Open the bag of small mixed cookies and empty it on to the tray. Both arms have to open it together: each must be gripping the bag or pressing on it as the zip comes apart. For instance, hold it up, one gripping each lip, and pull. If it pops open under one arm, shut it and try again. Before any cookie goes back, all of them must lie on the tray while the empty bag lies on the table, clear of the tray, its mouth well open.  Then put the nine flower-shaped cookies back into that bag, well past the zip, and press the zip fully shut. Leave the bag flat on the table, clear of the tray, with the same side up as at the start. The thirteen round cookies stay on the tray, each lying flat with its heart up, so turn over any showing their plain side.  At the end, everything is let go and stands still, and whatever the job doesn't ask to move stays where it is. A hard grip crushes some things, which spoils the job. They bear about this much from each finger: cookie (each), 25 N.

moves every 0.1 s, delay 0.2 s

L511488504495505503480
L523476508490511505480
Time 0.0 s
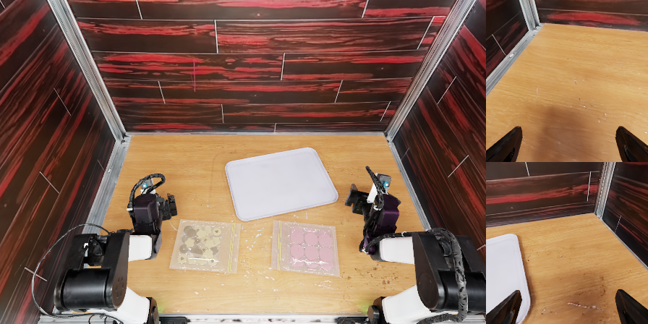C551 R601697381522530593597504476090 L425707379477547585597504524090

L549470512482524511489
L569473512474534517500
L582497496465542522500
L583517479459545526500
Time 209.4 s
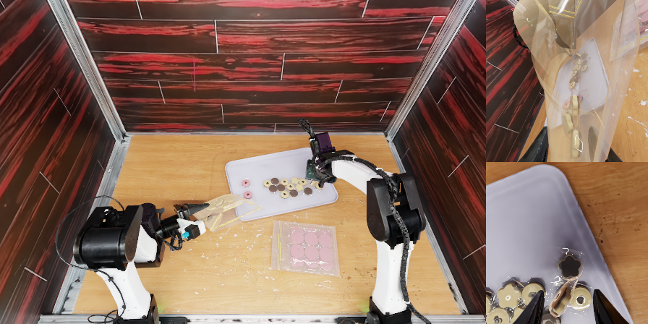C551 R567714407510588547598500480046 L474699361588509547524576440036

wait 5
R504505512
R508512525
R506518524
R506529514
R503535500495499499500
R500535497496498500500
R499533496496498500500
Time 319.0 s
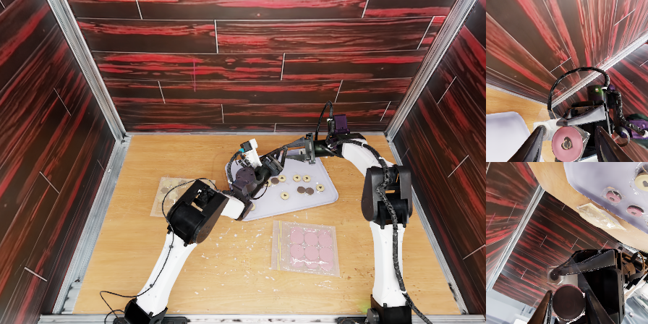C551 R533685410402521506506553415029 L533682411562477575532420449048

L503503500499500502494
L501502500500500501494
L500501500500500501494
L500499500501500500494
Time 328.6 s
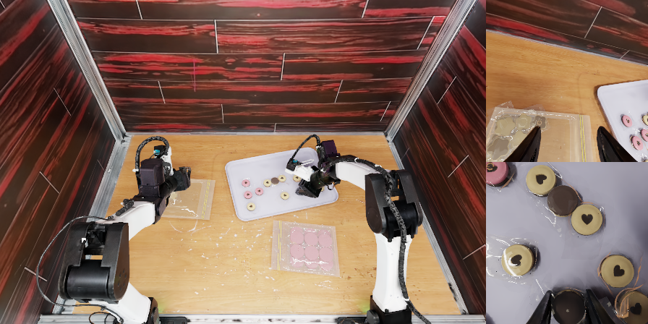C551 R550723397456587523548501588030 L449692397521549585595470493053

R500501499499500500495
R500501499499500500495
R500500499499500500507
hold
hold
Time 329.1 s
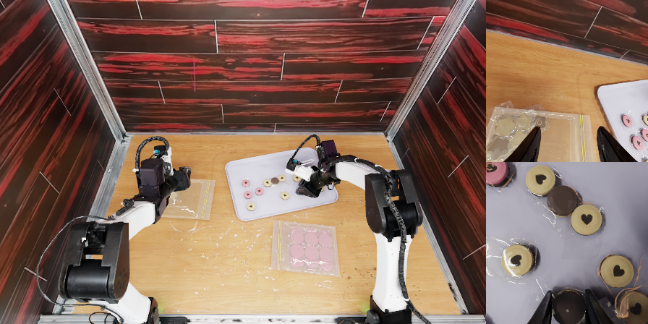C551 R550723397456587523548501588029 L449692397521549585595470493053

hold
R500489500
R500478500
R500467500
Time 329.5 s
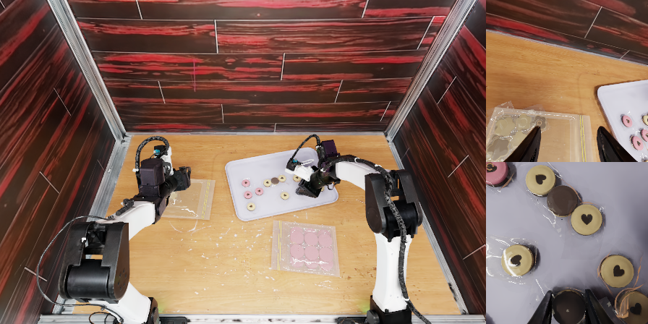C551 R550723397456587522548502588029 L449692397521549585595470493053

R500458502
R496449506501506505500
R493440510499512510500
R485436515492525520500
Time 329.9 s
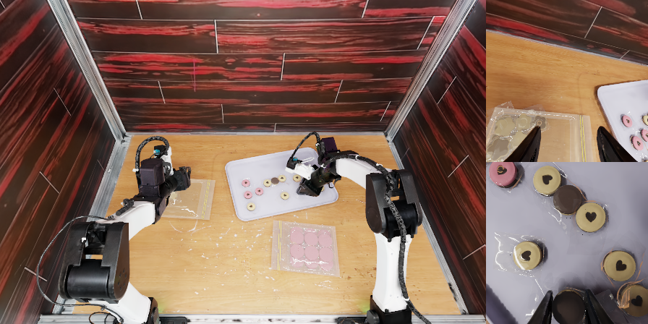C551 R550721396457589517549506587029 L449692397521549585595470493053

R478434518485534530500
R475444519477540536500
R473455518471542539500
R474472516465540540500
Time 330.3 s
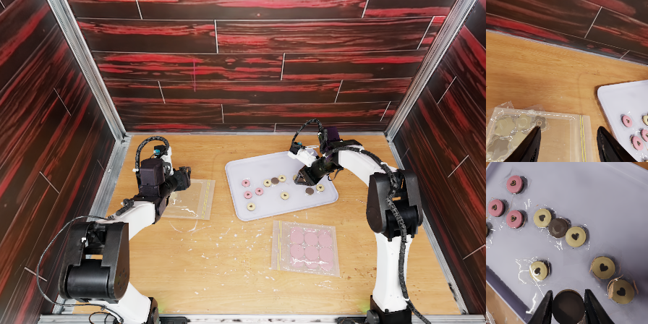C551 R547709400449584519566524571029 L449692397521549585595470493053

R474487515461538541500
R476483516458535540500 L512496510503501496500
R478469518458533540500 L524492520506502493500
R481456517457529539500 L554483536512505484500
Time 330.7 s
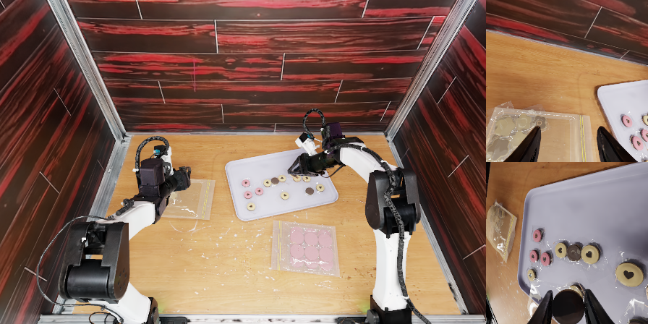C551 R541706404430570517572566524029 L449692397521549585595470493053

R483447518457525538500 L579474547518507476500
R486446516455521536500 L599469545521509469500
R488449512452517535500 L605465538522509464500
R491454507453512532500 L606465521520511459500
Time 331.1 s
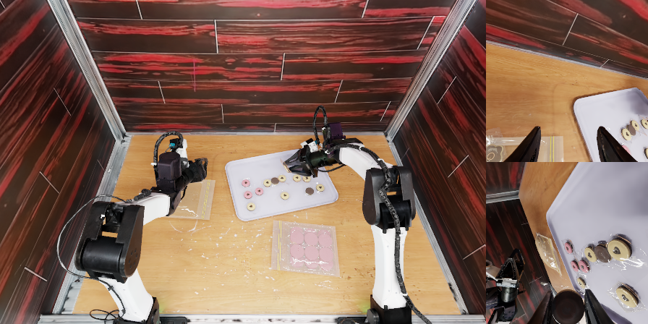C551 R536700408415551515544583467029 L467691408534538586589458484053

R493457504455508529500 L606464509519513456500
R496462503467504523500 L595468494516514457500
R498466502477502517500 L584472484513514459500
R499472502489500512500 L557475481510511468500
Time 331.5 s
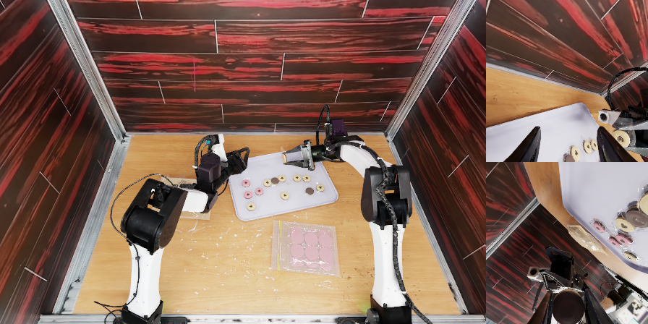C551 R534693410406532509514564424029 L504687415555509583565433464053

R499476502497499508500 L536477484508507475500
R499480503502498506500 L513480491505503484500
R500482503505498504500 L501484497504500490500
R500483502506498503500 L496491500502499494500
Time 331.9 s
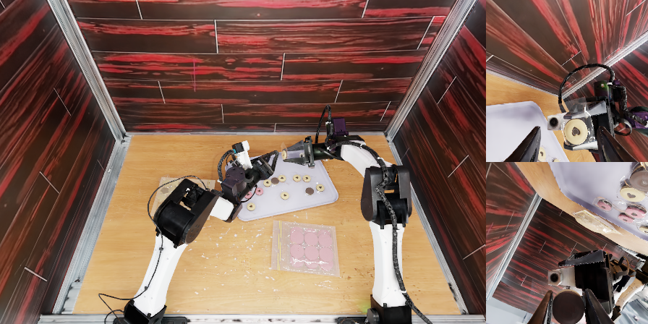C551 R533689410403524507506549413029 L526684408565486574538421452053

R500484501506499503500 L497497500501499497500
R500486500505499503500 L497500500
R501488501505499502500 L498501501
R501490499504499501500 L498503501
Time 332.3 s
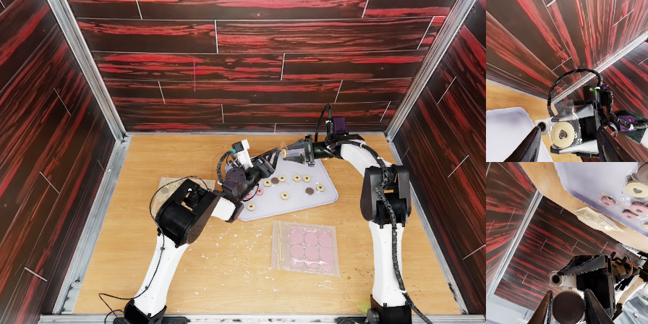C551 R533688411403522506506550413029 L526680408564480574533420450053

R501492499503500500500 L498503501
R500493499 L499503500
R499493499 L499502500
R500493499
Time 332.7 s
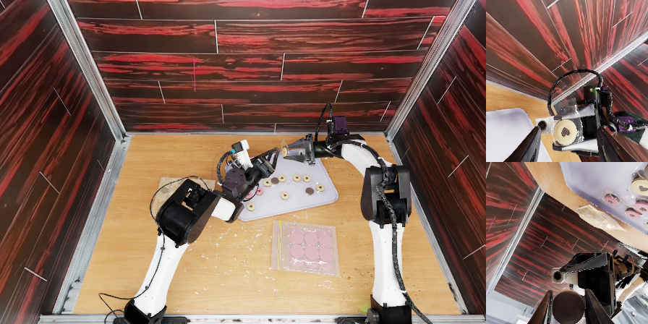C551 R533687411402521506505551414029 L526680408564479574532420450053

R500494499
R499496499
hold
R499502500
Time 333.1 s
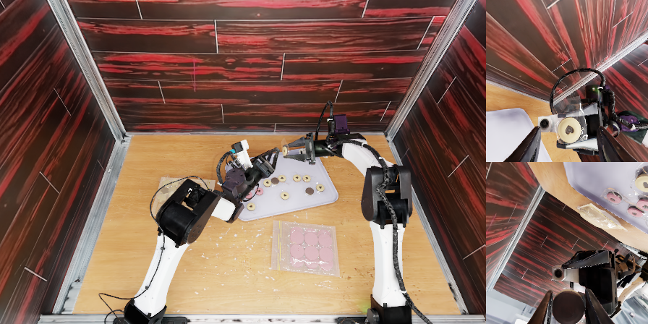C551 R533685411402520506505553415029 L526680408564479574532420450053

R500504500
R500504500
R499504500
R500504500
R500503501
R500502501
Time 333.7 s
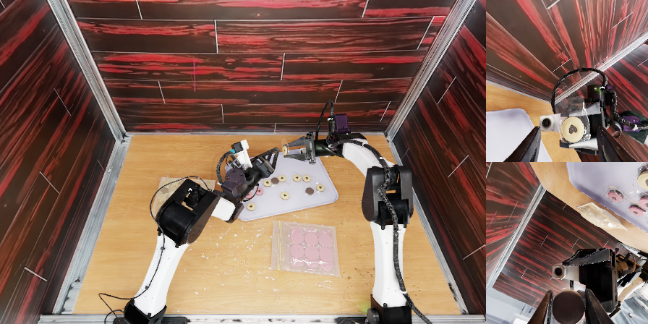C551 R533684411402520507505553415029 L526680408564479574532420450053

R500502501
R500502501
hold
L510499502
L519498504
L525499506
L528501506
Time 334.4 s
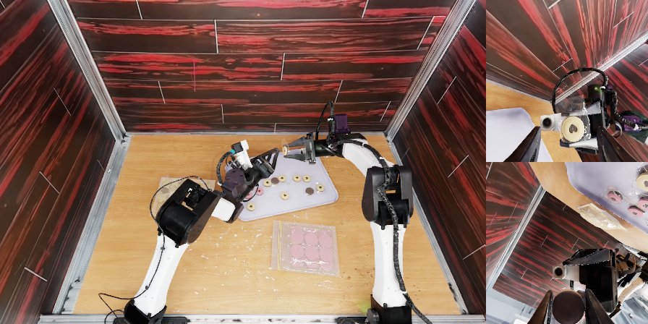C551 R533685411402521507505553415029 L526681409563480575533420450053

L526504503
L521506503
L514504503
L509502503
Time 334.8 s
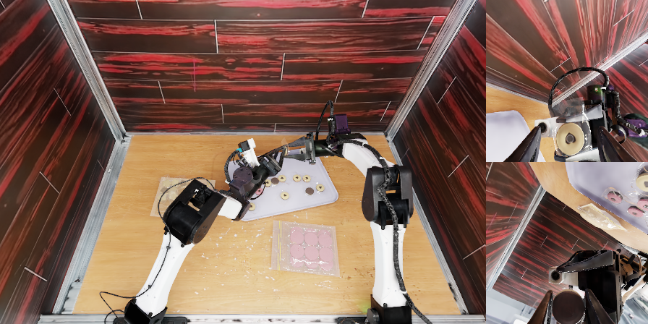C551 R533685411402521507505553415029 L532681410563478574532420450053

L508499501500500501495
L508499500500500501495
L508499500500500501494
L508499500500500501494
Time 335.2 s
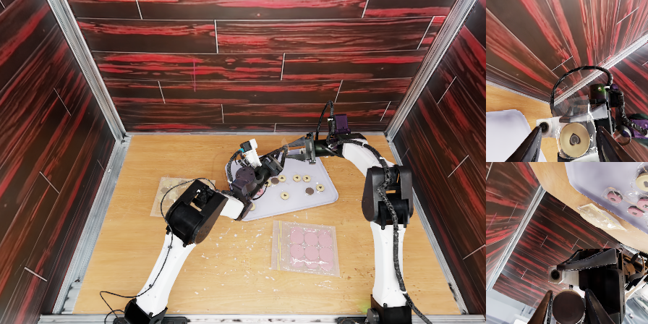C551 R533685411402521507505553415029 L533682411563479575532419451050

L507499499500501501494
L505500499500501501494
L501501500500500501494
L500501501500500500494
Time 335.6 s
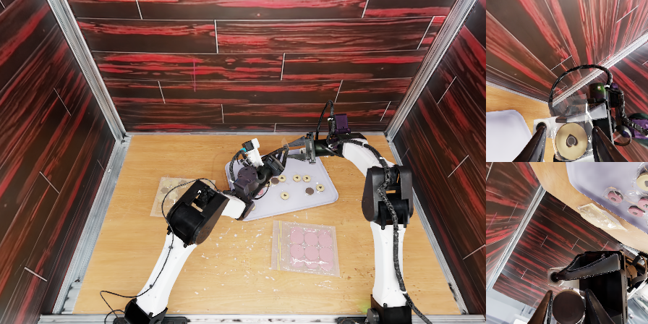C551 R533684411402521507505553415029 L535681411563479575533420450042

L500500500500500500494
L500500500500500500494
L500500500500500500494
L499500500500500500494
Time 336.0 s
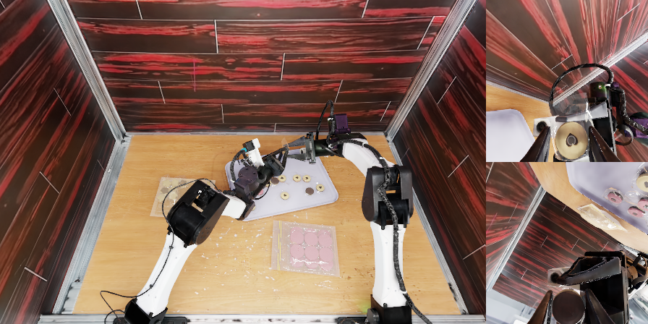C551 R533685411403521507505553415029 L535682411563480575533420450035

L499501500500500500494
L499501500500500500494
L499501500500500500495
L499501501500500500507
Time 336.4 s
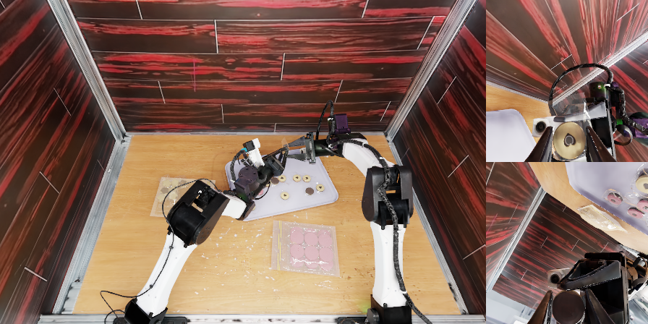C551 R534685411403522507505553415029 L535681411563480575533420450029

hold
hold
hold
hold
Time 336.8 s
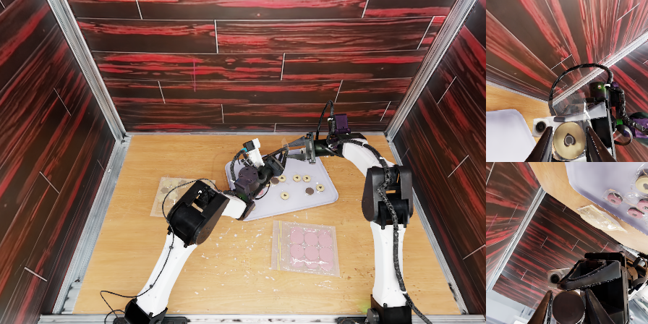C551 R534685411403522507505553415029 L535681411563480575533420450029

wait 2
R499499499500499501518
R499499499500499501518
R500499500500500500511
L500497499
R501502501 L500496500
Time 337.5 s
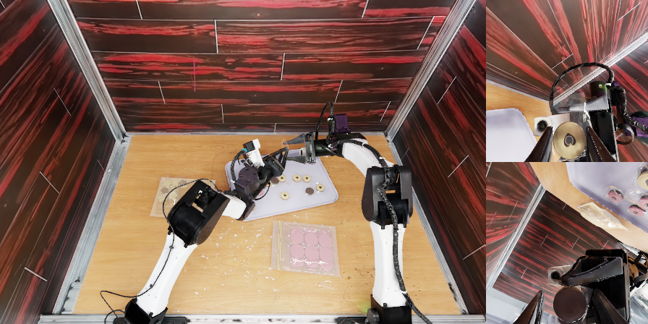C551 R533684411402520506505553415045 L535682411563480575533420451029

R500502501 L500497500
R506504502 L499497500
R512505504 L500497500
R524508507 L493495498
R536511509 L486494496
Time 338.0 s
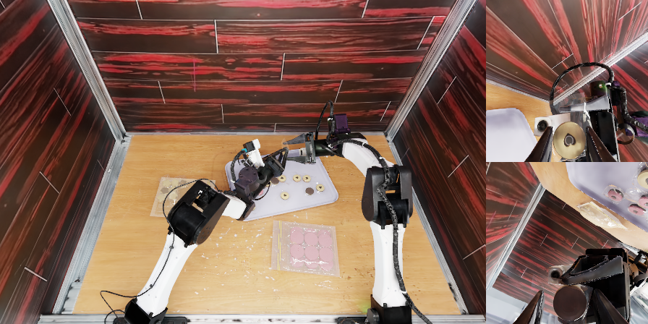C551 R533684411402520506506553416046 L535682411563480575533420451029

R525512502502501493500 L484502503499498507500
R509513492503500486500 L484505511499496513500
R491521480509498469500 L480512524497493528500
R481526476516496455500 L475524531495492542500
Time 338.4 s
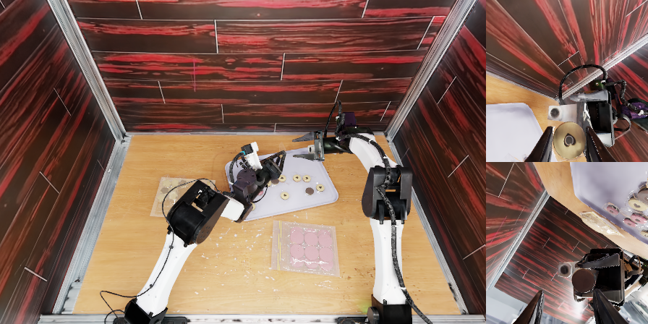C551 R543687415403523509505556417046 L533687411563485576537420453029

R486527471523494444500 L467533530492493552500
R499523471528493439500 L460539526489496558500
R519523476532492436500 L451545512485501560500
R535527483533492435500 L445547502482505561500
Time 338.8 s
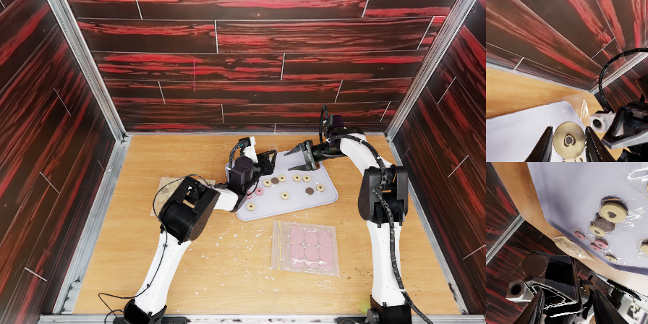C551 R536698407418557507532556424046 L525697421558512581568437461029

R548521486533491434500 L442542489481508557500
R554511488533491433500 L443534481481511552500
R556501490531491437500 L455524478484510539500
R555493494530492442500 L467516479488509529500
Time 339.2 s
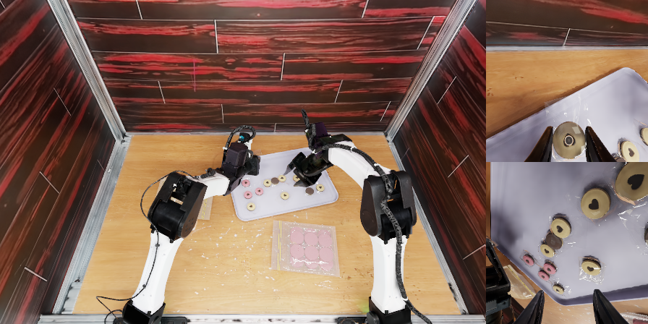C551 R541708395461591517572541445046 L510712424542553574591477465029

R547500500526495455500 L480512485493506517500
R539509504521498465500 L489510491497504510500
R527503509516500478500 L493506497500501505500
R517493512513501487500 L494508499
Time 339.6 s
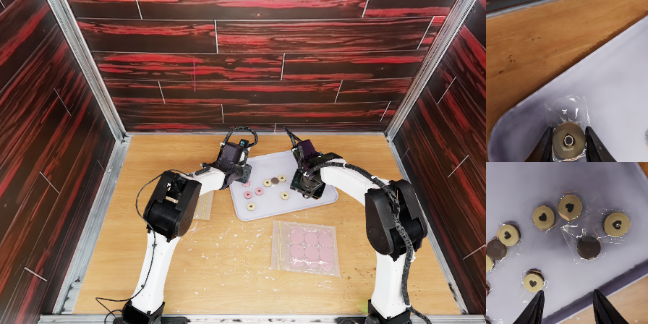C551 R553713388505594533592509461046 L501721418531571563591498458029

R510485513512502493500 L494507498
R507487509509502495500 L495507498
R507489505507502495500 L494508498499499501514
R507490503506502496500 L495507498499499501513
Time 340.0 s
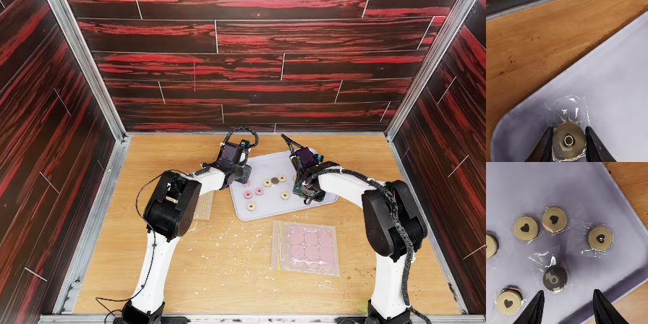C551 R557716390515590540593501463046 L500721419530571563590500457029

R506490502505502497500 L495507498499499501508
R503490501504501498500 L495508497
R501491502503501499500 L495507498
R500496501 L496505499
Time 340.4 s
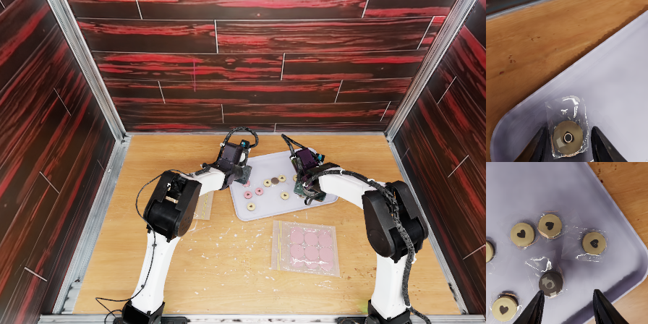C551 R559715391518588543593499462046 L500722418530572563590500457042

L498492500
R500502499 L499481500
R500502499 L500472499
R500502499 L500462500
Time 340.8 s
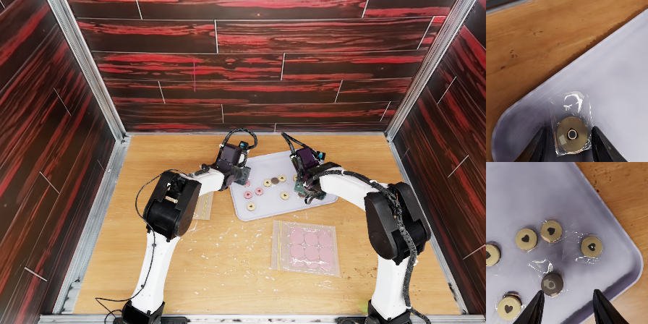C551 R559712391519587545592499462046 L499723418529572563590500457042

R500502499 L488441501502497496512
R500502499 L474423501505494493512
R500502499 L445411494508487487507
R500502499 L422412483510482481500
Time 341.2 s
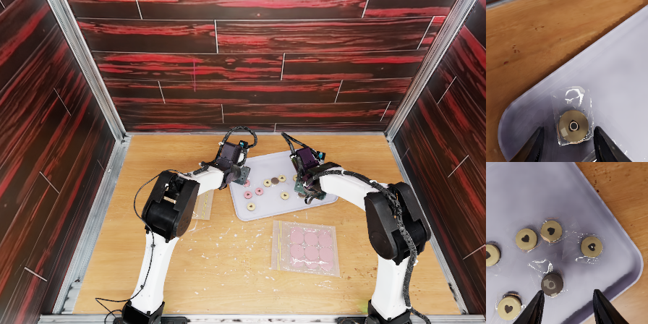C551 R559712391519587545592499462046 L497719417528574561591501458050

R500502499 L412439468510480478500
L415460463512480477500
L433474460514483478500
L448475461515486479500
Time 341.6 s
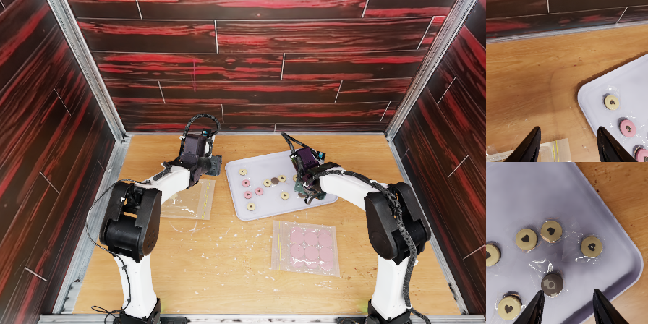C551 R559712391519587545592499462046 L473700413523567570597493475053

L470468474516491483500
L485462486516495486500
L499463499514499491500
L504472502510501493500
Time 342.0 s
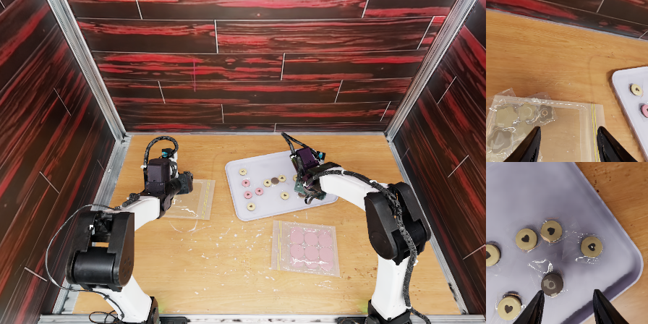C551 R559712391519587545592499462046 L448700397517559579597477496053

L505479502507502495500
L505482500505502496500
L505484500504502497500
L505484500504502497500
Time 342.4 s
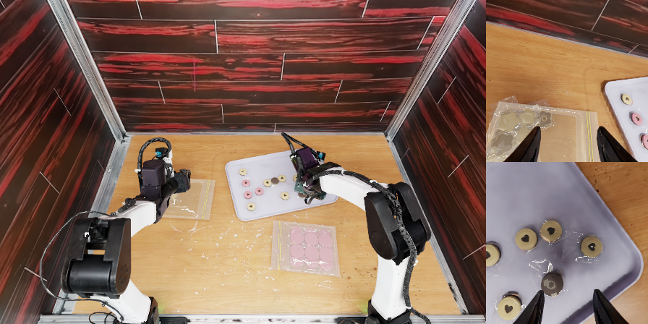C551 R559712391519587545592499462046 L448696397518552583596473496053

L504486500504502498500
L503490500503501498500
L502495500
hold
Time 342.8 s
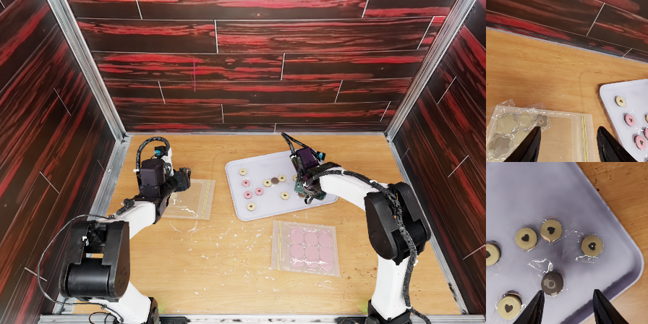C551 R559713391519587545592500462046 L449693397521549584595471494053

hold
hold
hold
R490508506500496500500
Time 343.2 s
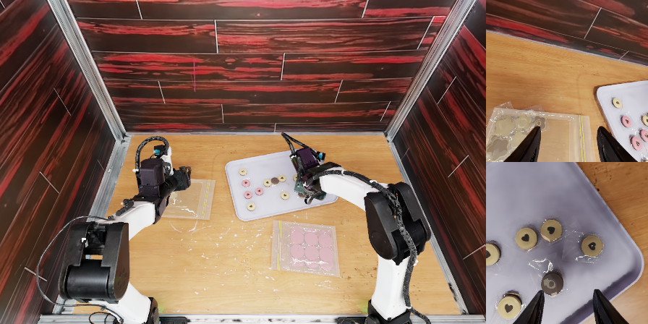C551 R558713391519587545592500462046 L449692397521548585595470493053

R481515512500493500500
R482520512500493500500
R484519512501494500500
R489512511503495501500
R491510511504496501500
R493511508504497501500
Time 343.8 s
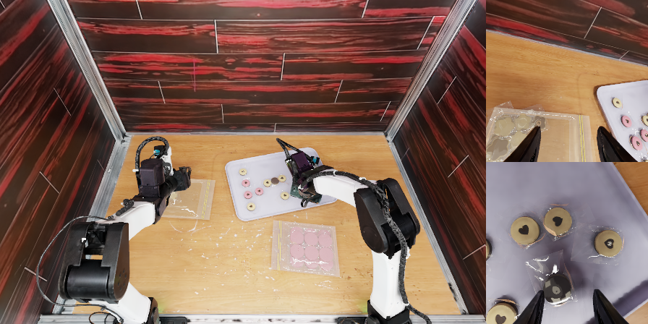C551 R556720392518589542594498465046 L449692397521548585595470493053

R495513505502497500500
R496509503
R495504505502497500500
R495502504502497500495
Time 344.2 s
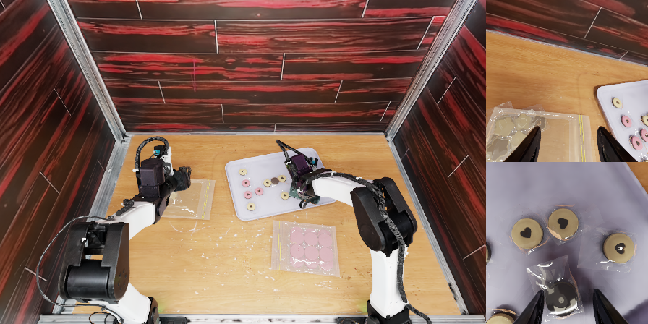C551 R555723393517588544594499465046 L449692397521548585595470493053

R495501504501498500495
R496502503501498499494
R496502503501497499494
R496501503501498499494
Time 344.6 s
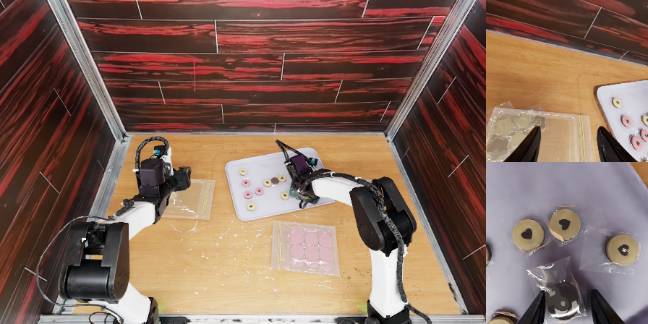C551 R555723393517588545594500466041 L449692397521548585595470493053

R497501502501498500494
R498501501500499500494
R500501501500500500494
R501501500500500500494
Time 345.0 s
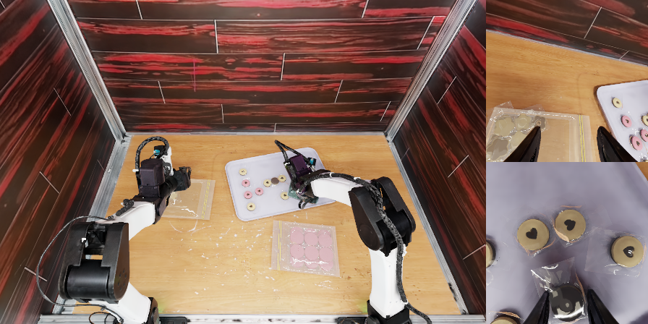C551 R554723394516587546595500467033 L449692397521548585595470493053

R501501500499500500494
R501500500499500500495
R501501499499500500495
R501501499499500500507
